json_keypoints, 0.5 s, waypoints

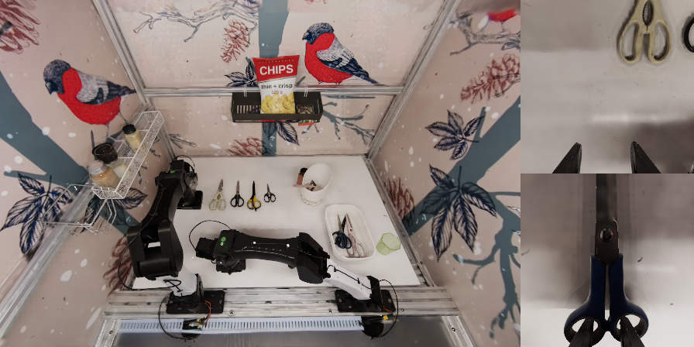R 115 174 34, 10 1 -100, 5 -100 0, 20. L 319 342 138, 20 0 -98, -1 -100 0, 38. Camera -148 70 883, 65 0 -76, -1 -100 0
{"right": {"points": [103.8, 173.3, 153.5, 114.6, 194.3, 34.2, 116.4, 154.2, 34.0]}, "left": {"points": [295.0, 342.1, 255.2, 318.5, 312.8, 137.6, 318.9, 370.6, 137.5]}}

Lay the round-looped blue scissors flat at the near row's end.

{"right": {"points": [104.0, 173.8, 137.0, 115.5, 198.3, 16.9, 118.2, 143.3, 18.5]}, "left": {"points": [295.1, 342.3, 255.2, 318.6, 313.0, 137.7, 319.0, 370.8, 137.5]}}
